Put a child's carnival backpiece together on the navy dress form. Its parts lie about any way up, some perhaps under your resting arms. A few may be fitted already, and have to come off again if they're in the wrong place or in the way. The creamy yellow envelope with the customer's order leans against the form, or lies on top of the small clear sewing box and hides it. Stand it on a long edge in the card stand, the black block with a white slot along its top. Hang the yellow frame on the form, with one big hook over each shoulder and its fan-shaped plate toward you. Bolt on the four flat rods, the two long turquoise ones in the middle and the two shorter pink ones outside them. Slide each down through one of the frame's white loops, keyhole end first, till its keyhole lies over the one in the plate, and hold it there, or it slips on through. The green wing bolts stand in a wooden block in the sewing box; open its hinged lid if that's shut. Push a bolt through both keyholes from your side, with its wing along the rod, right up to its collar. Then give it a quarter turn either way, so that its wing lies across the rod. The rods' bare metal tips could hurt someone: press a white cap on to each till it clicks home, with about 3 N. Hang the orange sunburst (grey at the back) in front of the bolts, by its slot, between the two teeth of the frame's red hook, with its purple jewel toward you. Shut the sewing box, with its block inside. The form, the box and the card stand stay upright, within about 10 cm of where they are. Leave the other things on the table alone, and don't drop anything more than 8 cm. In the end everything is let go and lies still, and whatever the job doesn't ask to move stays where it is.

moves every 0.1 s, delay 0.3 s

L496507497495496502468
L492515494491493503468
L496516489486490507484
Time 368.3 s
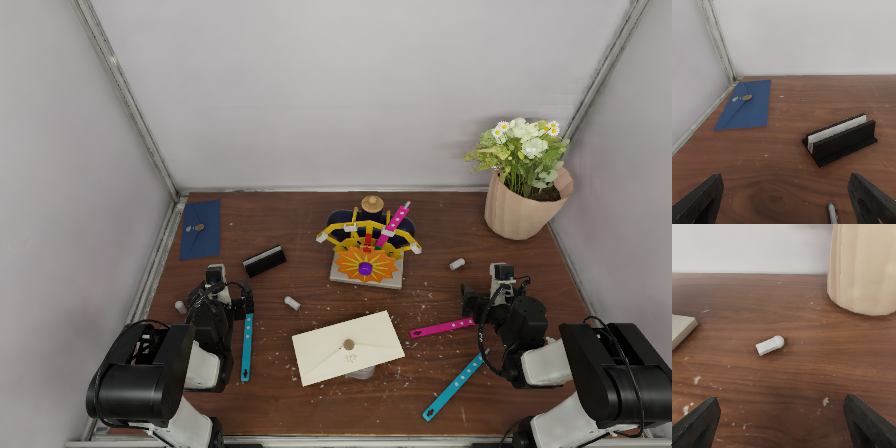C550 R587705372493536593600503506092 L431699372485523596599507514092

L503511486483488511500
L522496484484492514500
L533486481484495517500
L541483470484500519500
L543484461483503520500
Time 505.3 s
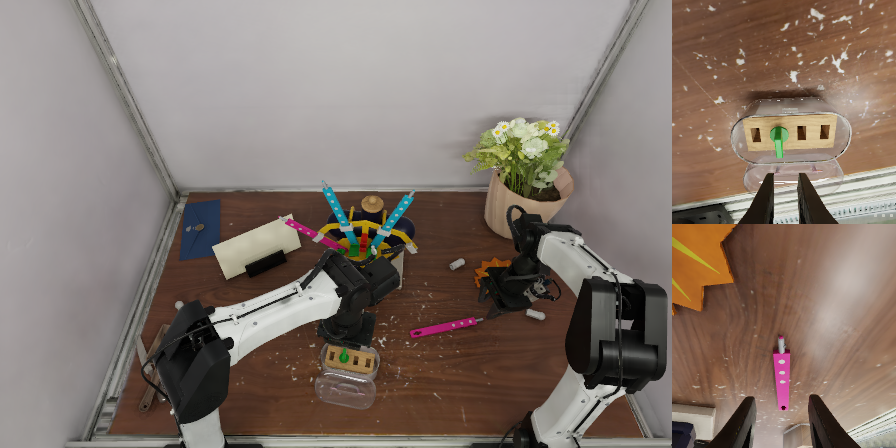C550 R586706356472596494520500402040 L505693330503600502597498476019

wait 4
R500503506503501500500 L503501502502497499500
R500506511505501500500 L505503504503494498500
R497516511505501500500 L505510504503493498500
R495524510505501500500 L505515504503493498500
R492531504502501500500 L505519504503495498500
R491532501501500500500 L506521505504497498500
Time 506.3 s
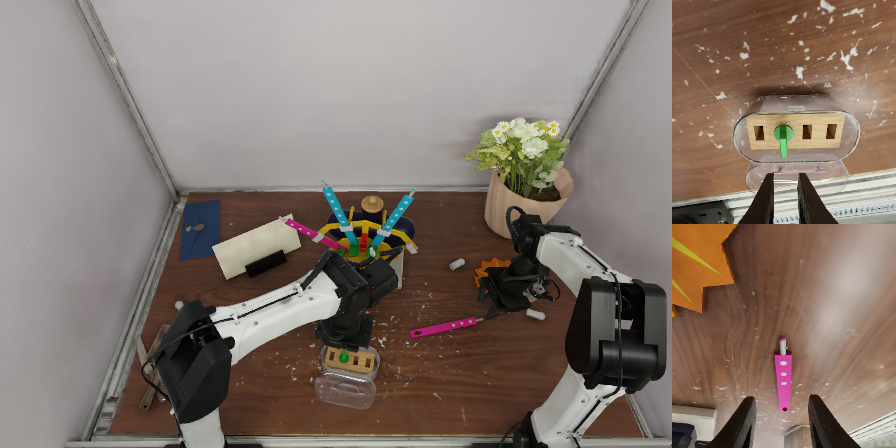C550 R585707357472596495520501402040 L503695329501600500598499479019

R493523501501500500500 L506521505503498498500
R495515502501500500500 L505522504503499499500
R498506505 L503518504502499500500
R500503505 L502515502
R500502504 L503510503
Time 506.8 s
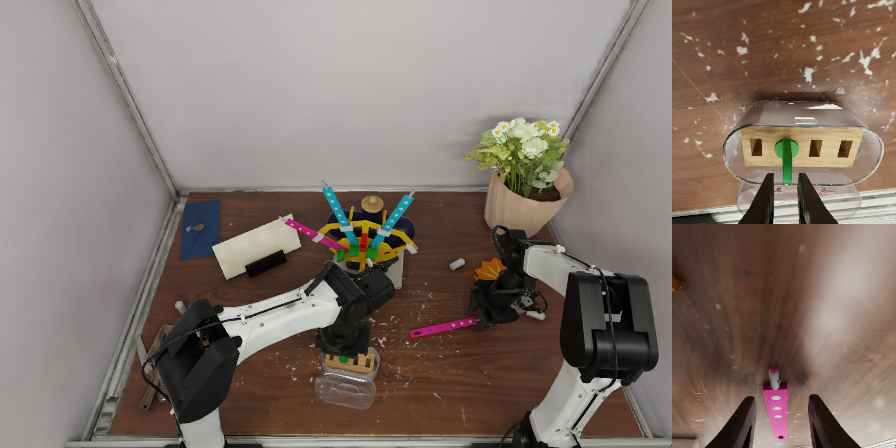C550 R582718354472596493520498402040 L502703328501600500599499483019

R500502503 L503506503
R500502503 L504503504
R500502502 L503503504
R500501502 L503503503
L503503503
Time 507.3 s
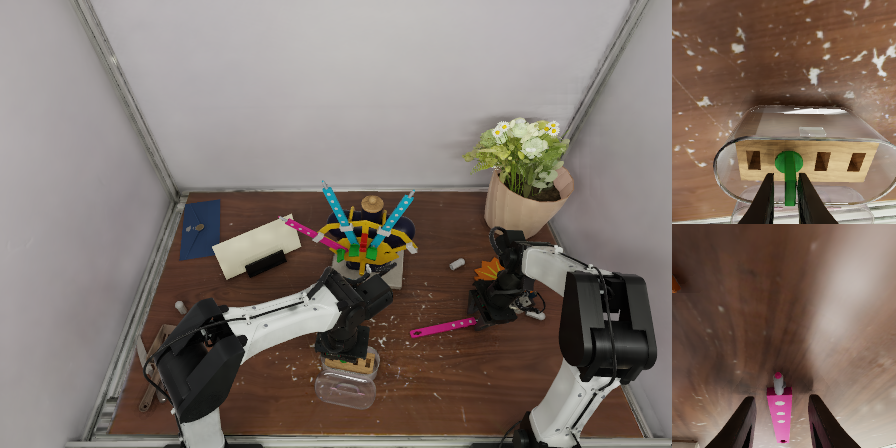C550 R582719355473596494520499402040 L502706328501600500599499483019

L502503503
L501502502
hold
hold
hold
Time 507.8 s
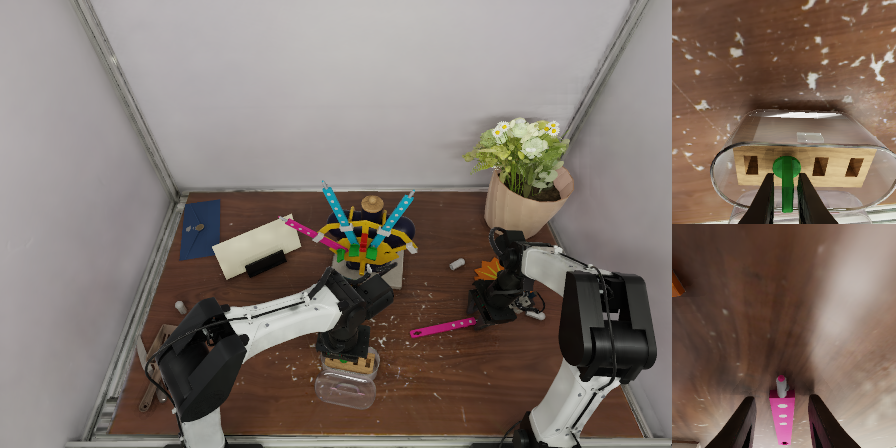C550 R582719356473596494520500402040 L503707329501600501599499484019

hold
hold
R500501499500500500461 L500500500500500501481
R499501499500500500461 L500500500500500501481
R499502499500500500483 L500500500500500500495
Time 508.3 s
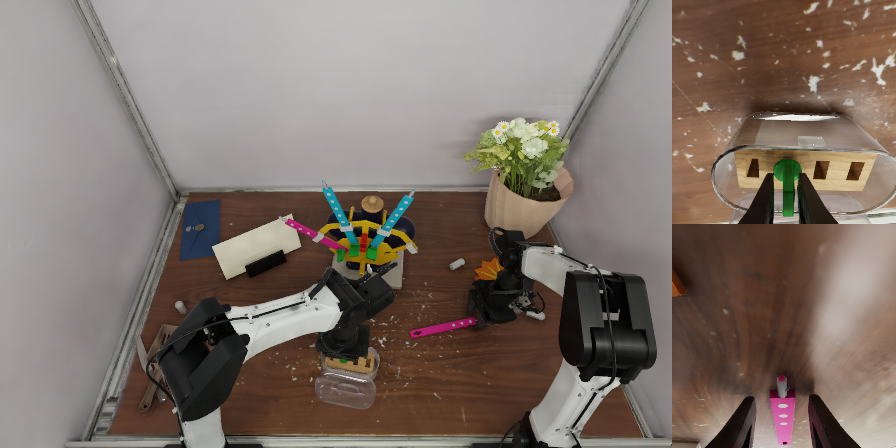C550 R582719356473596495520500402040 L503707329501600502599499485019

R499501499500500500484 L500499500500500500495
R499501499500500500484 L500500500500500500495
hold
R499497494498500500490 L496496497498500502495
R499493489496500500490 L492493494497500504495
R502480500502498498490 L492481494497500504495
R505467512509497496490 L492470494497500503495
R511451531526495492490 L505461509506503497495
R516438548541493488490 L517457523514505491495
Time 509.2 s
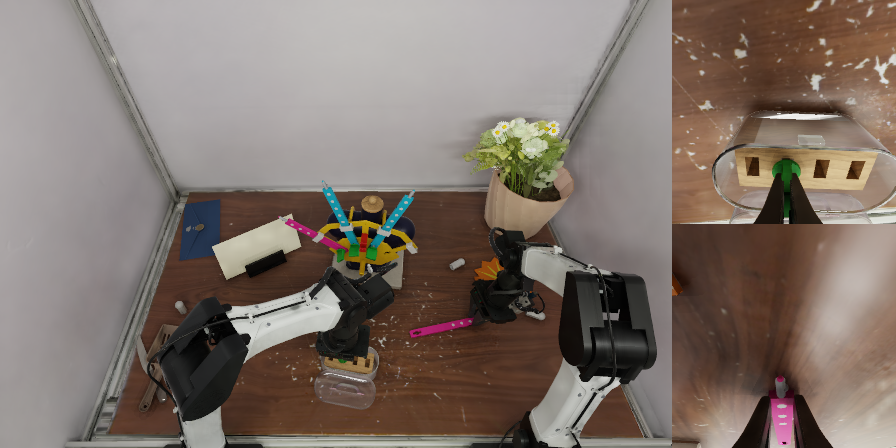C550 R582719356472596494519500402018 L502707329500600501599500485006

R518432551549491485490 L528458538527510485495
R519434548550491483490 L535458547537515480495
R518433543550492482490 L538459553544518480495
R517427541551493481490 L538461556547518482495
R514413536553494481490 L538458558550517485495
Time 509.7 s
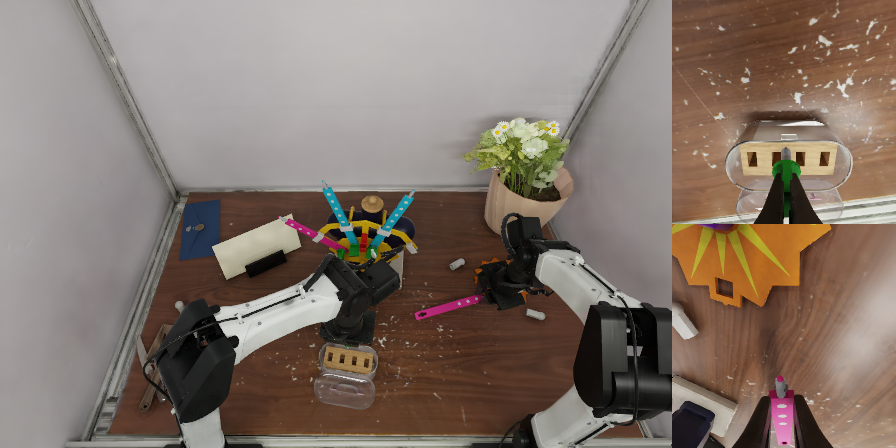C550 R584705363478596520524525406018 L505697334503600509598499482006

R512401533555495481490 L538453558552516487495
R509390524557496481490 L534443554555514490495
R507384516558497480490 L532434551557512492495
R501385504556499482490 L525430543556508496495
R497385496555502484490 L520428536556505498495
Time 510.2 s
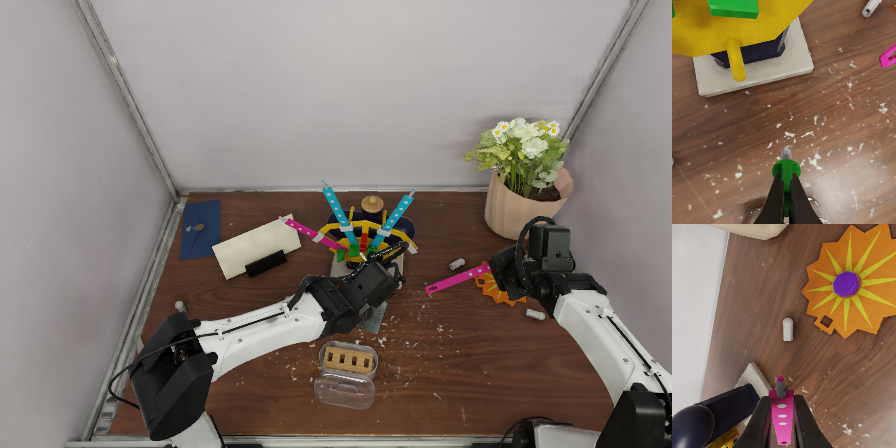C550 R588681372491570570540567438018 L516690352525579556591501458006

R485418496542501489490 L513434526553501502495
R476449498530500493490 L508442519550498506495
R479473501518500496490 L503456510545494510495
R488483502512501497490 L498465503541491513495
R500477502511503498490 L494477494536490516495
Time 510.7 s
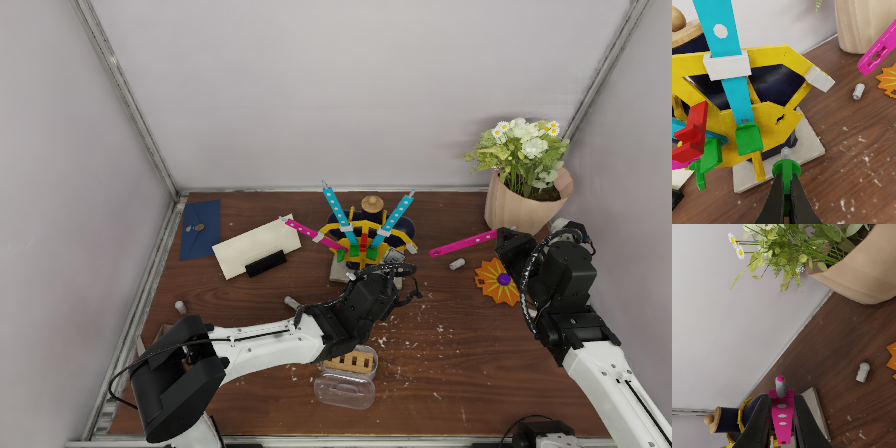C550 R582654372493526596555582482018 L523677364531537587584531456006

R504473502512503498490 L492486488533489519495
R506472501512503499490 L496504487525493520495
R505472501511503499490 L501520487518496521495
R505473501511502499490 L502514499512498514495
R505472501511502499490 L502504509508499507495
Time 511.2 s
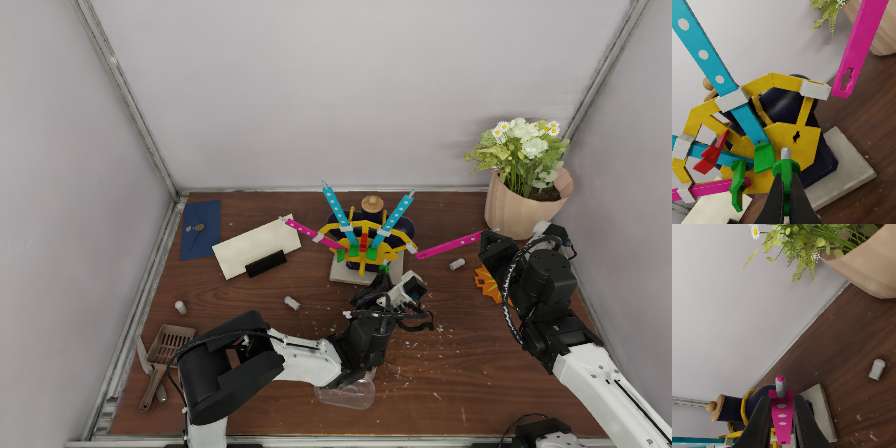C550 R576656372491524597557581486018 L525678364522508597573565478006

R504474501510502499490 L501488513507499499495
R503477500509502500490 L501479514507499494495
R502480500507501501490 L501479511506500493495
R501487500504500501490 L501483506505500494495
R500495500 L501485503504501495495
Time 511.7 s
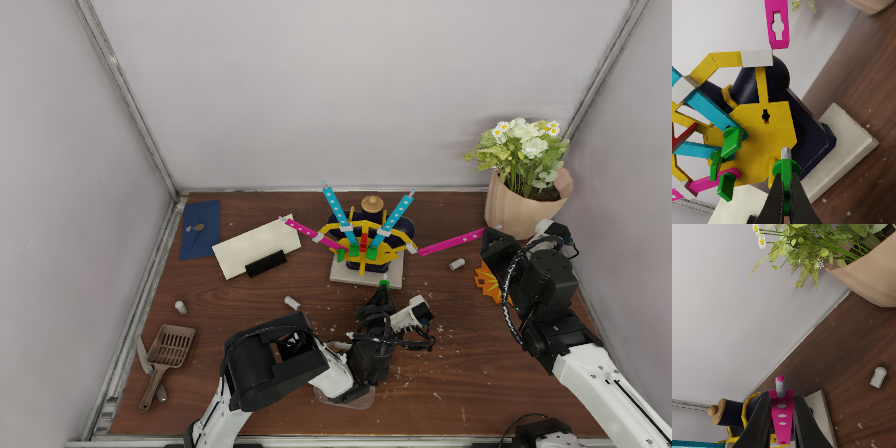C550 R577654372493521598558580487018 L526690363518503598553584488006

L502486503504501495495
L502485503504502494495
L502486503504501494495
L501487502503501495495
R499502500 L502490502502501496495
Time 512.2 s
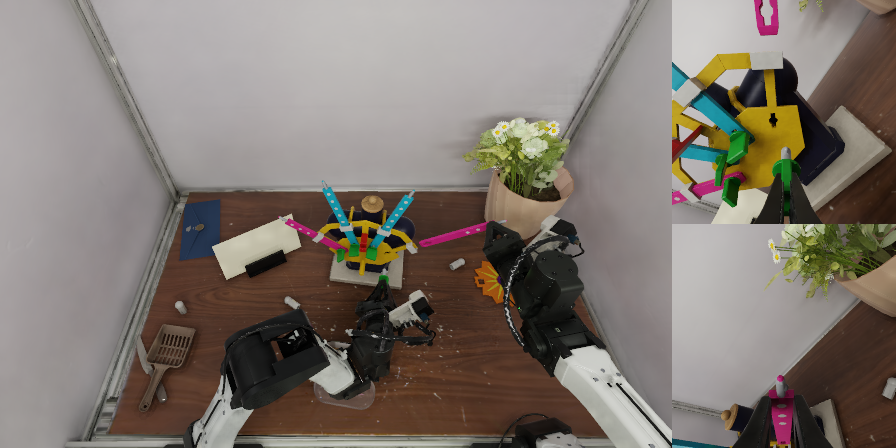C550 R578649372493514599557581493018 L526689365516501599554583490006

R498504500 L501495501
R499504500 L501496500
R499504500 L501498500
R500503500
R499502500
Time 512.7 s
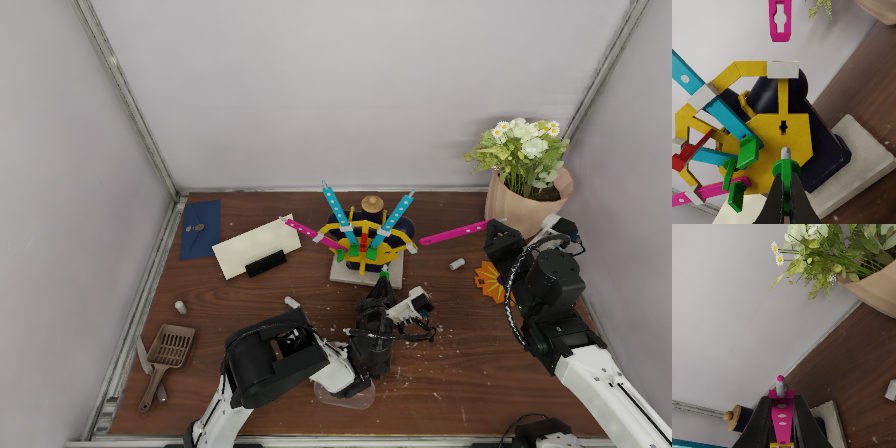C550 R578648372493513599557582493018 L526686366516498599558581492006

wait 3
R501500500501501500490
R500500500501502500490
R497501499
R494502499
R494504499501500500490
R496505500
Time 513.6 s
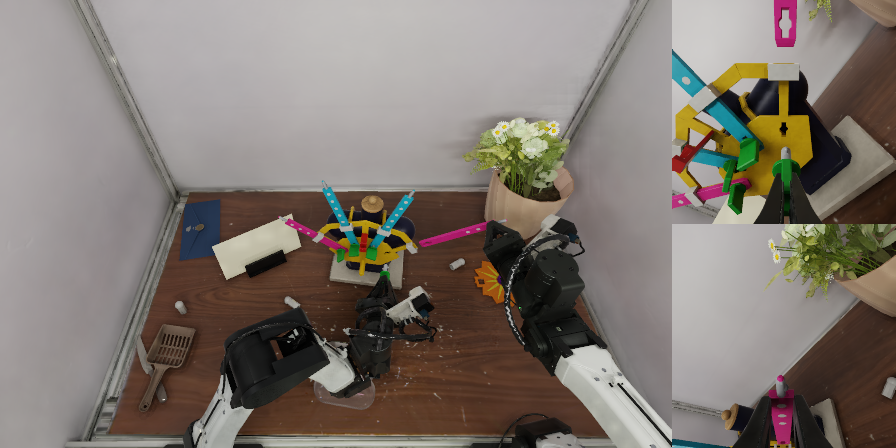C550 R578649372493515599558581492018 L526685366517497599558581492006

R499506500
R499507500
R500508500
R500507500
R501508500
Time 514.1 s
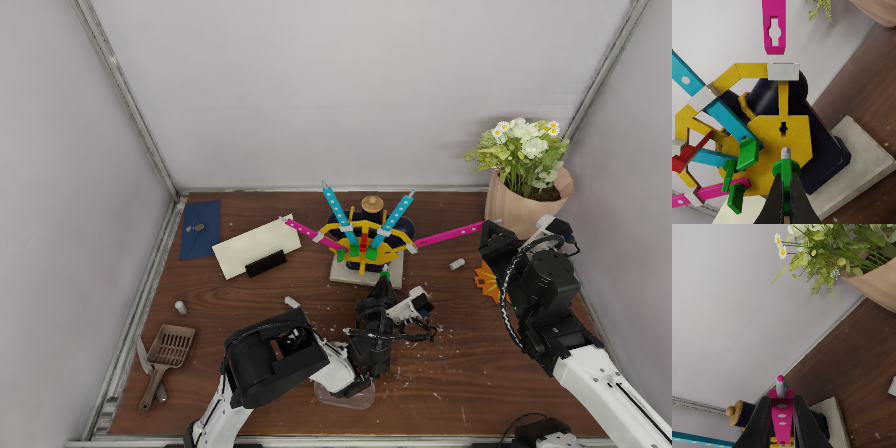C550 R575648372492513599558581493017 L526686366517497599558581492006

R501508500
R501507500
R500503500
hold
hold
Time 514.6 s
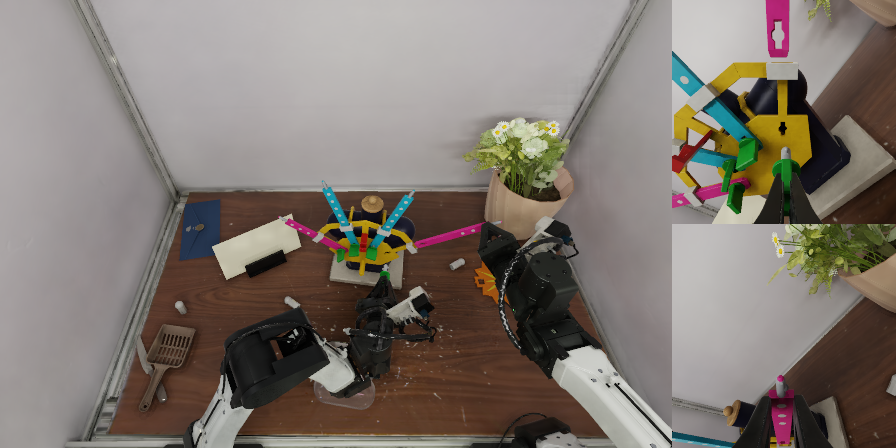C550 R575649372493514599558581493017 L526686366517498599558581492006

hold
hold
hold
hold
hold
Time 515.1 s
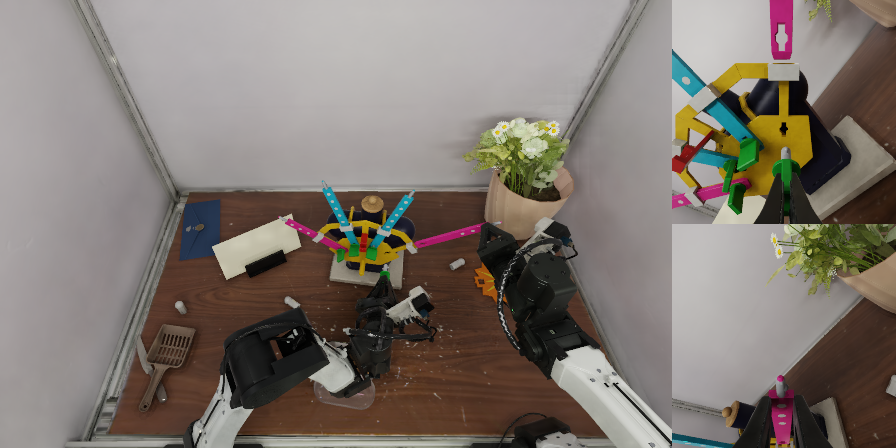C550 R575650372493513599558581493017 L526685366517497599558581492006

R500501499
hold
R501501499
R499501499
R498502499
R496502500
R496502500
R496502501
R495504501
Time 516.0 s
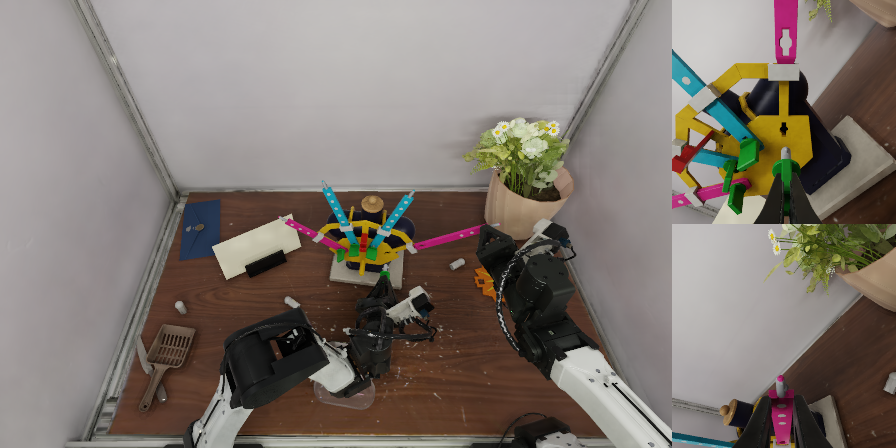C550 R575651372493514599558581492017 L526685366517497599558581492006

R497503501
R498502501
R499502501
R499502501
R499502501
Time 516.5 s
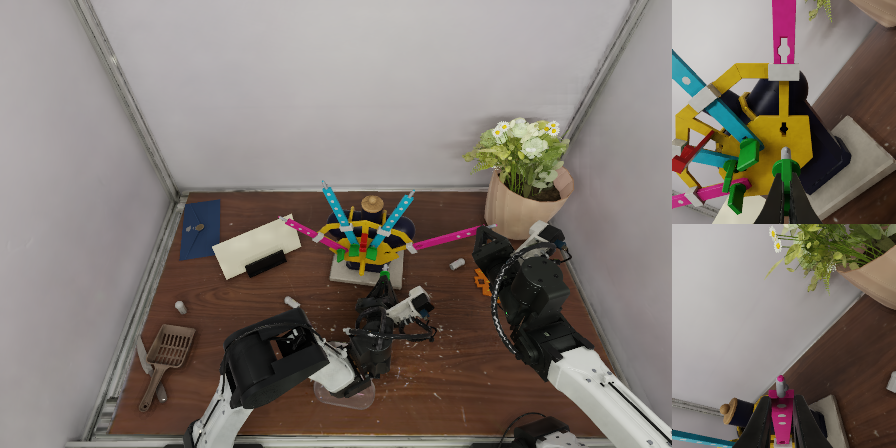C550 R573652371494513599558581493017 L526685366517497599558581492006

R499502501
hold
hold
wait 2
R499498501501501501490 L500500501
R499496502502503501490 L501500503500501501495
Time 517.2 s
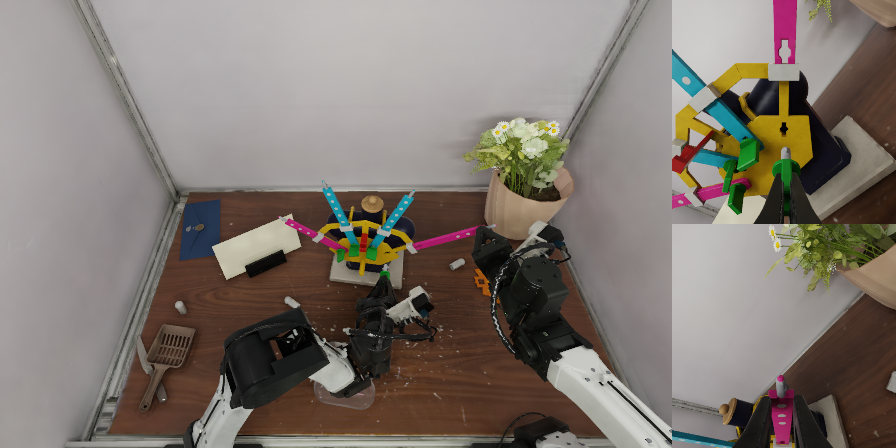C550 R573652372494513599558581493017 L526685366517497599558581492006

R493501503502503502490 L501499505
R489505504503503502490 L501499507
R485508505503503502490 L501499508
R485508505503503502490 L502500509
R485506505503503503490 L503501508
R485506505503503503490 L503501508
R484508505502503503490 L502503508
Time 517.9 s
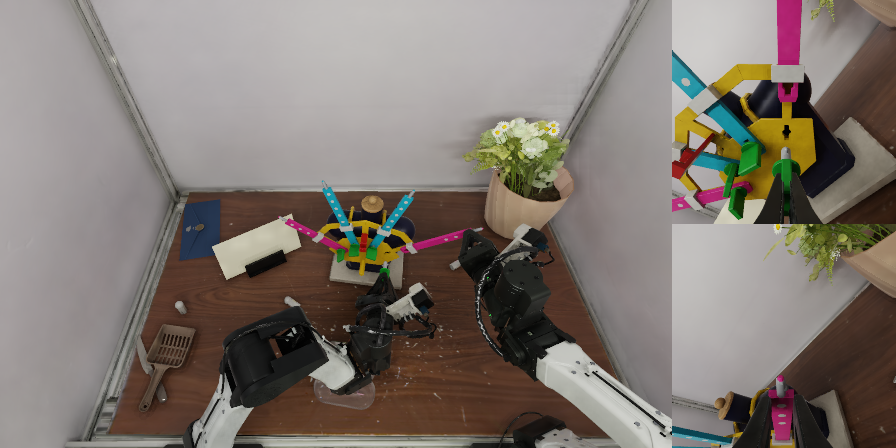C550 R567656373493514599558581493017 L526685367516497599559581493006

R484511505501502502490 L502504507500501501495
R488509503 L502505505
R492508502500501501490 L502506503
R497503501 L502508502
L502508502
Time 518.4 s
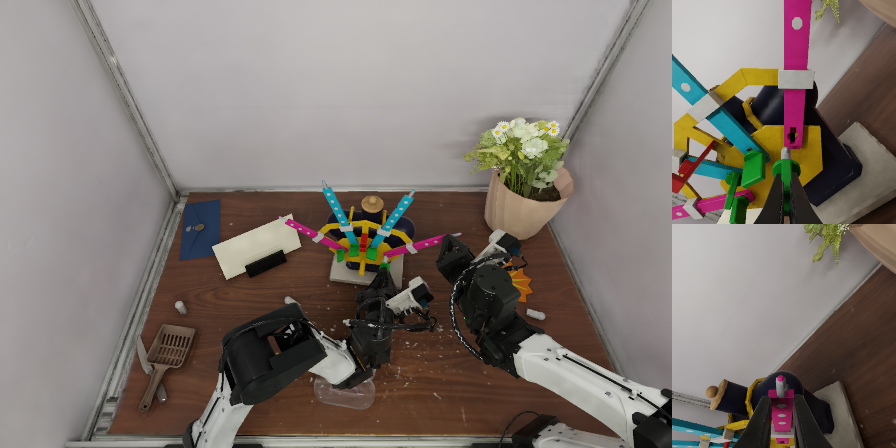C550 R559662374492514599559581493017 L526683370516497599559580493006

L502508502
L502508502
L501508501
L501507501
L500504500
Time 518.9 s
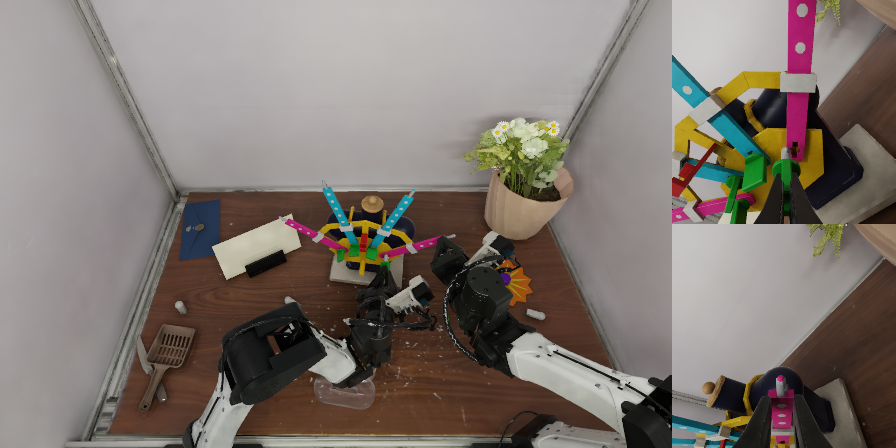C550 R556664375492514599559581493017 L526683370517496599560580493006

hold
hold
hold
hold
L500501500
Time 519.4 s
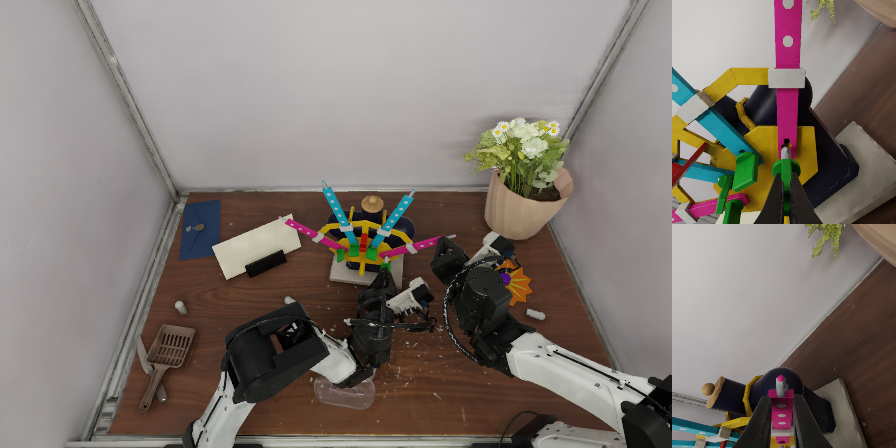C550 R557664375493514599558581493017 L527685371517497598558581492006

R501499500 L500501501
R502498500 L500502502
R502498500 L501502504
R502498500 L502501505
R501498500 L503500506499501500495
R502498500 L503500507
R501498499 L503501506
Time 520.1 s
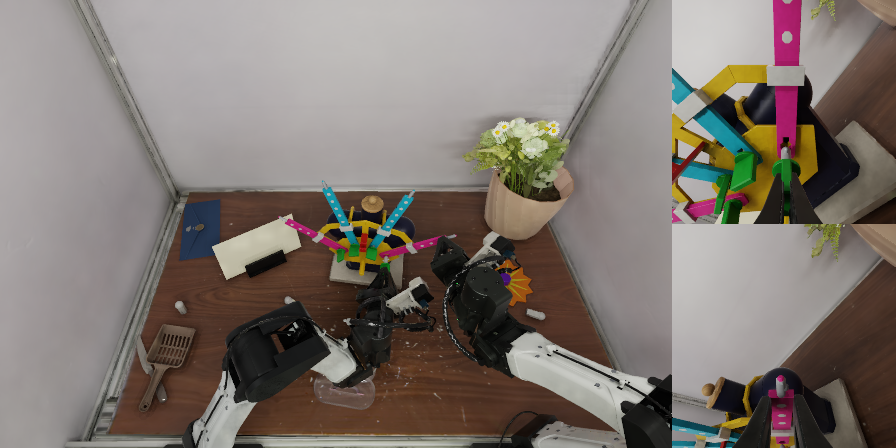C550 R557664375493514599558581493017 L526685371517497598558581492006

L503501507
L503501508
L503502508
L502503508
L502502509
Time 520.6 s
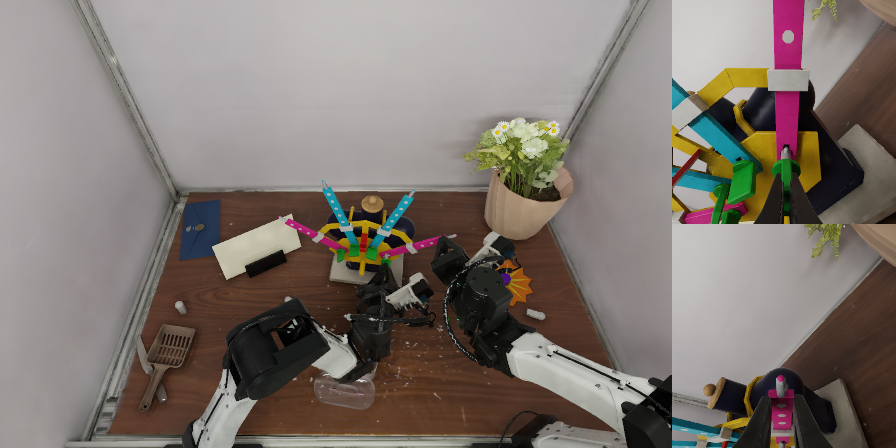C550 R557664375493514599558581493017 L527685374518497598558581492006

L502502508
L502502507
L501501506499499500495
L501502505
L501502503
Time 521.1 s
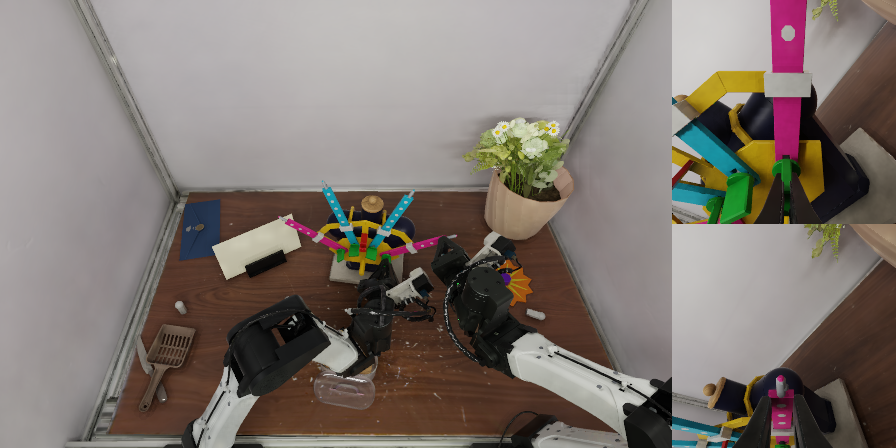C550 R557664375493514599558581493017 L528684377518497598558581492006

L500502502
L499502502
L500502502
L500502502
L500502502
L500501502
L499502502
L500501502
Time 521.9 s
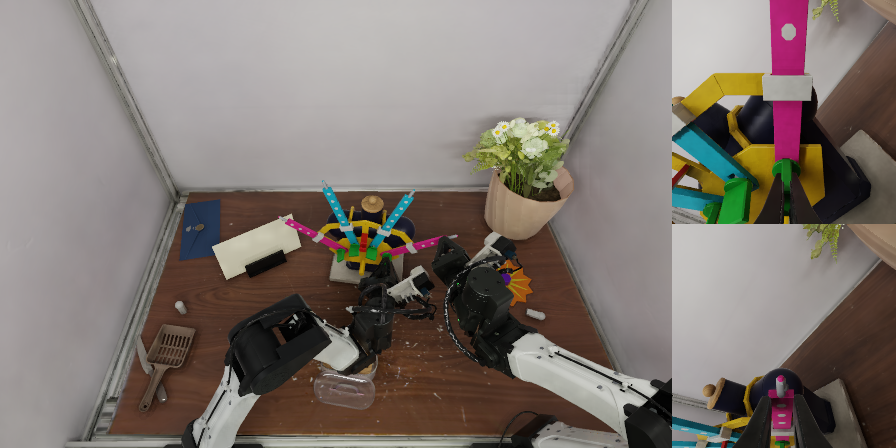C550 R557664374493514599558581492017 L528684378518497598558581492006

L500501502499500494495
L500501502498500487495
L500501502495501473495
L500501502494502460495
L500500502492503447495
L499500502490503439495
